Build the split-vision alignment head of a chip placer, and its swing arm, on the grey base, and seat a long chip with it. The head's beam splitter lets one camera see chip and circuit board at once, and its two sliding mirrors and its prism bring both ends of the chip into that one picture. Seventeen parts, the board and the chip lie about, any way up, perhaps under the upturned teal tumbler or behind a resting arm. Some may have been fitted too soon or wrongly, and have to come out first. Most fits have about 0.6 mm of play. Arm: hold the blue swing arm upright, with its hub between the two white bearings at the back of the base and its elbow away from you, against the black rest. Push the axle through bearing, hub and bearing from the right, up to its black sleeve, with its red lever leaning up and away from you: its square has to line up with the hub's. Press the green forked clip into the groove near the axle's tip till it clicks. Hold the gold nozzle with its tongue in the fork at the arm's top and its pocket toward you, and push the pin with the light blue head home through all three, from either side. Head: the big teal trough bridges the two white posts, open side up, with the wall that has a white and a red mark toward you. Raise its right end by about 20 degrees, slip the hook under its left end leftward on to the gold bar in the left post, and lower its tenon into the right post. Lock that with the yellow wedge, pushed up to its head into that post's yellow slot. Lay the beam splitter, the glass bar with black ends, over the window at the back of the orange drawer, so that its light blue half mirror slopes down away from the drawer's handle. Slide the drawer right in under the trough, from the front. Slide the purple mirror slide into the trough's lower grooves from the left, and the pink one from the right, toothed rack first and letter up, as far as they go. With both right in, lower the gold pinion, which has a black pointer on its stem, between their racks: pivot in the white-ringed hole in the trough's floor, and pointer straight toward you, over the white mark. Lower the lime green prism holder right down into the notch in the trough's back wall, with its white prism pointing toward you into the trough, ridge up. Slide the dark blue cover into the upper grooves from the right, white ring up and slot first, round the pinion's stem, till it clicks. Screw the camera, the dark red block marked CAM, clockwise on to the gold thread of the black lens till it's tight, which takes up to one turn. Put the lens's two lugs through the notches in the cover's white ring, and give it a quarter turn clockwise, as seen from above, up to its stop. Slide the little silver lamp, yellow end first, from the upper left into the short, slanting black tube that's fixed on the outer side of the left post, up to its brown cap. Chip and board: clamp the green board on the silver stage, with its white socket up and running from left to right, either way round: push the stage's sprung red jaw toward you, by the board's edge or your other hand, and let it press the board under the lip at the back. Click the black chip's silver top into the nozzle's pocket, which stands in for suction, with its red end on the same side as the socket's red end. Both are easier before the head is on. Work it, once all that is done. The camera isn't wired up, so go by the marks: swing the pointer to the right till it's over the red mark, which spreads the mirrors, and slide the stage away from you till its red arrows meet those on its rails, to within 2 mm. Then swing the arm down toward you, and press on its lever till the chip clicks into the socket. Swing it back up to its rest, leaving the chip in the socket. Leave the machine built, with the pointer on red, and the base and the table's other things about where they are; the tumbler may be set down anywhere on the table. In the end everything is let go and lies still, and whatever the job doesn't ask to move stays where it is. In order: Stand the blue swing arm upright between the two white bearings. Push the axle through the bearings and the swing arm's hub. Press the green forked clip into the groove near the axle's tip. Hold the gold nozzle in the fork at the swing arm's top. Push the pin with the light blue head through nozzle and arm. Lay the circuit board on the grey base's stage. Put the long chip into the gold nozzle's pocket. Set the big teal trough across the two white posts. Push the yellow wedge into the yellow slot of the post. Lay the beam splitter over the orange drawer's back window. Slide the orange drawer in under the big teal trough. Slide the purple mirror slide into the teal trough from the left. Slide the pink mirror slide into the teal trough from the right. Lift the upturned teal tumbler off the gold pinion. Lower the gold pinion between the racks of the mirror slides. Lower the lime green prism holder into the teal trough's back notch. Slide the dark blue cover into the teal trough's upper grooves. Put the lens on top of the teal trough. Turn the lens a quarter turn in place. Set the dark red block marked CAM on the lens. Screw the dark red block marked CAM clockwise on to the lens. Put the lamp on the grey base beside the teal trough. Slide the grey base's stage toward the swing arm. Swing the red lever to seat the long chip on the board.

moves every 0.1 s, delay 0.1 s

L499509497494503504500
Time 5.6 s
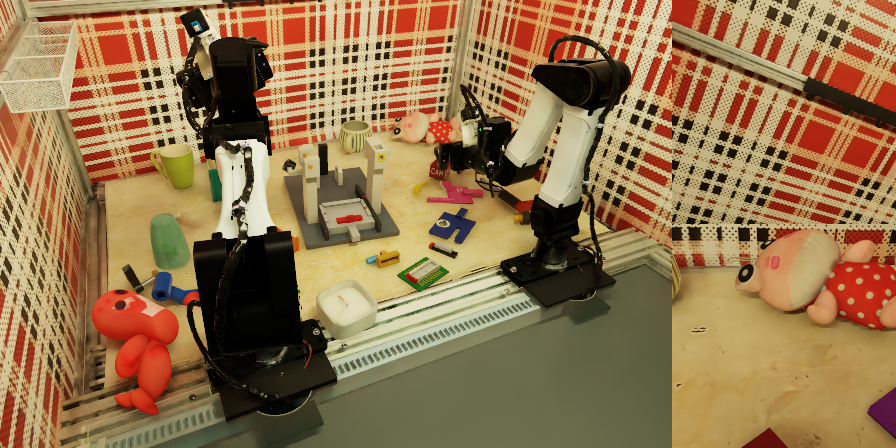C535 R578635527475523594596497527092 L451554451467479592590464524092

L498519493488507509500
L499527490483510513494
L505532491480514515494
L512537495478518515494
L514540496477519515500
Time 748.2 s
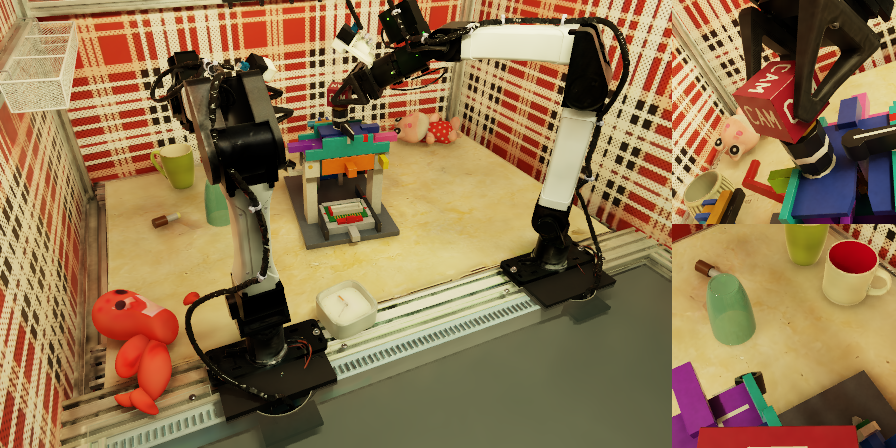C535 R501587489418551525528499596044 L477584473585509552543545422050

R505506504498525500490
R505506503499525500490
R505506503499525500490
R505506503499525501490
R505506504499526501490
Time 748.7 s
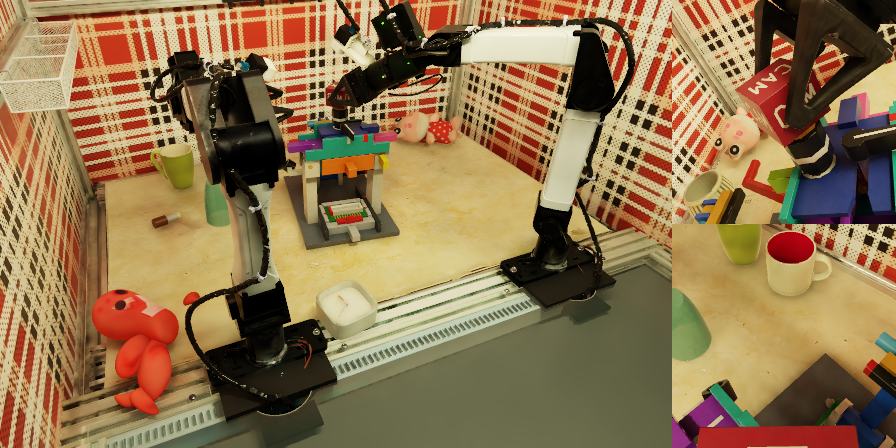C535 R501587489426551544551499586044 L477584473585509552543545422050

R504506504499526501490
R504505504499525500490
R505505503499525500490
R505505503499525500490
R505506502499525501490
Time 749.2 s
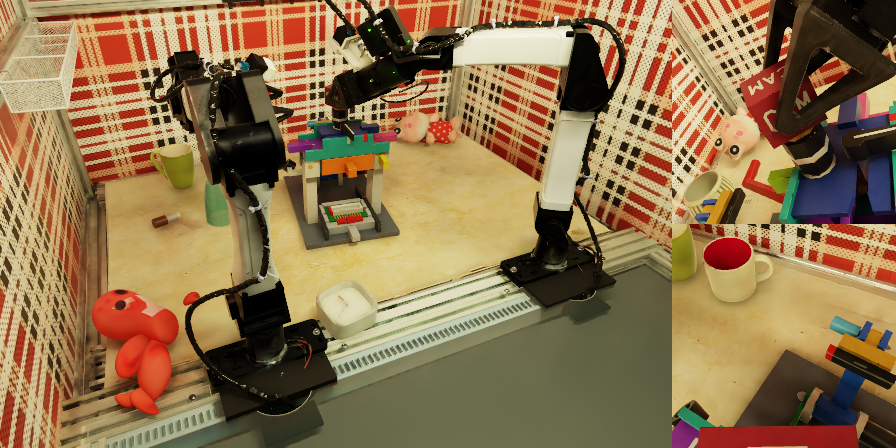C535 R502587490441551563572499569044 L477584473585509552543545422050

R505505502499525501490
R505505501499525501490
R505505502499525501490
R505505501500524502490
R506505501500524502490
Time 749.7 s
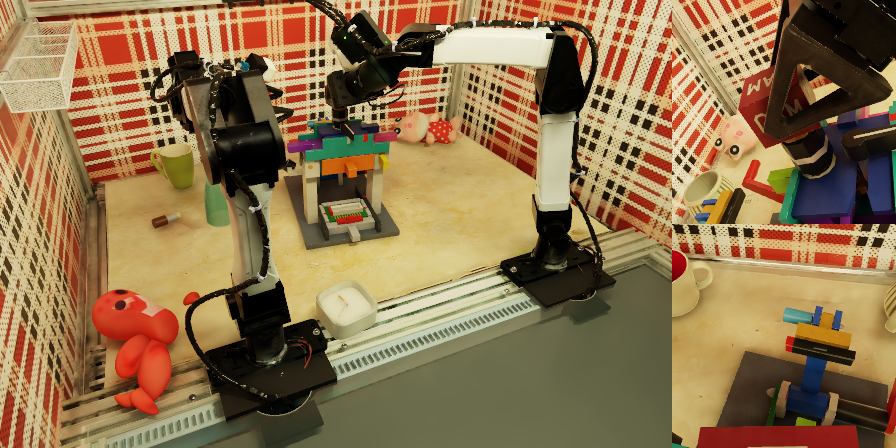C535 R502587491463552577590498544044 L477584473585509552543545422050

R505505500501518502490
R505505500501512502490
R504505500501507502490
R503504500501504501490
R502504500501503500490
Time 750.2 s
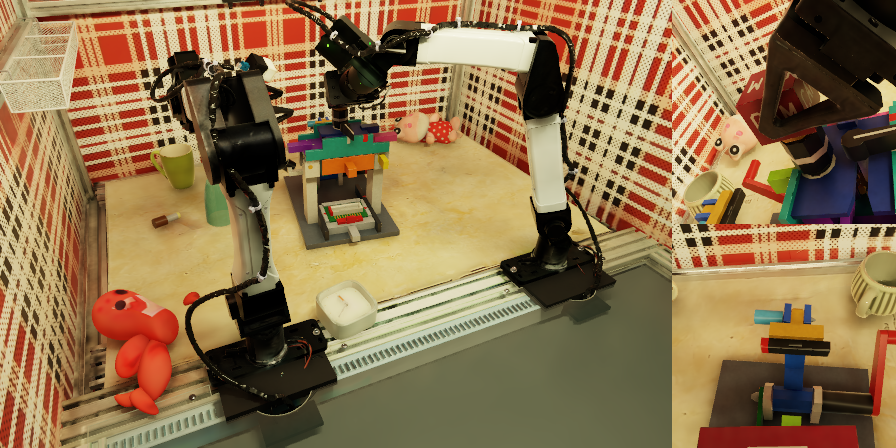C535 R503587491472551581595500532044 L477584473585509552543545422050

R502504499501503499490
R502504499
R502504499
R501504500
R501504500
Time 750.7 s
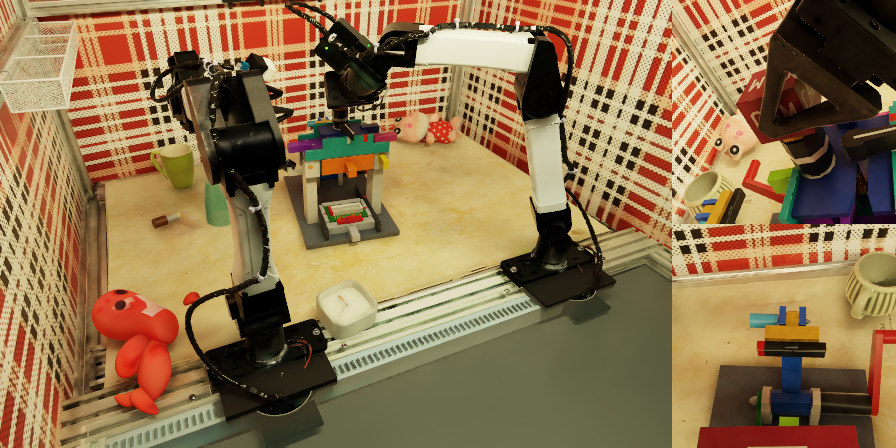C535 R503587491474550583596501529044 L477584473585509552543545422050

R501504500
R501504500
R501504500
R501504500
R501504500500499498540
R501504500500499498540
R501503500500500499540
